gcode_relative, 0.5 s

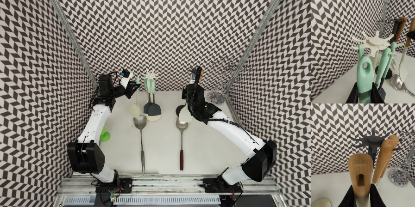R 438 -137 360, 97 -13 -22, -13 -99 2, 20. L 450 167 366, 62 -76 -18, -77 -63 -2, 18. Camera -111 57 883, 63 1 -78, 0 -100 -2

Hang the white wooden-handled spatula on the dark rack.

T1 G91 G1 X0.6 Y0.4 Z-0.3 A0.2 B-0.2 C0.2 S0.0
T2 G91 G1 X0.0 Y0.0 Z0.0 A0.0 B0.0 C0.0 S0.0
